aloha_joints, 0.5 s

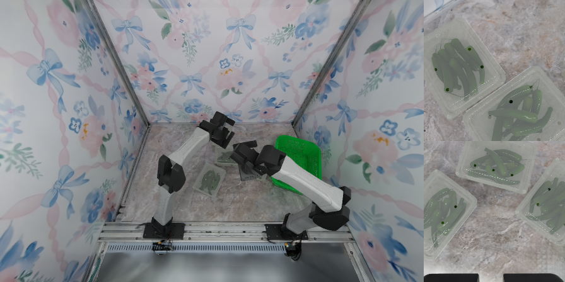R joints 58 88 101 -84 20 42, 175 -81 241, 45 8 -89, 21 -98 1, 0. L joints -33 120 120 -53 3 4, 420 19 170, 47 -37 -81, -62 -78 0, 73. Camera -126 59 886, 62 1 -78, 1 -100 -1
[-0.583, 2.102, 2.099, -0.934, 0.051, 0.068, 0.99, 1.011, 1.532, 1.763, -1.470, 0.344, 0.740, 0.00]

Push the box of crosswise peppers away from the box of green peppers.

[-0.684, 2.235, 2.105, -0.802, -0.002, 0.002, 0.99, 0.972, 1.534, 1.749, -1.454, 0.322, 0.703, 0.54]
